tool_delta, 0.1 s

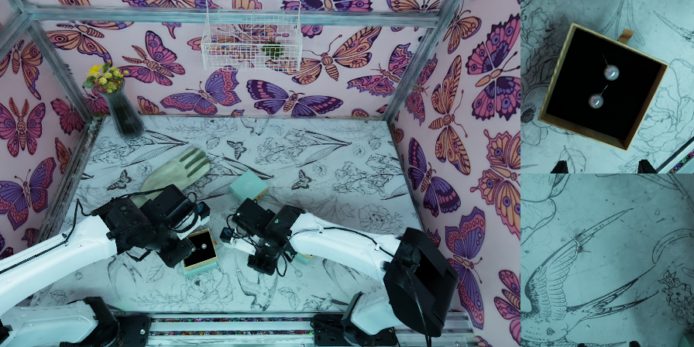R 17 771 253, -19 98 5, 31 1 95, 26. L -177 720 263, 17 97 17, 69 1 -72, 44. Camera 851, 2 83 56, 100 -3 0

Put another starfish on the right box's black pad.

R510489508503504485501 L500500500500500500501
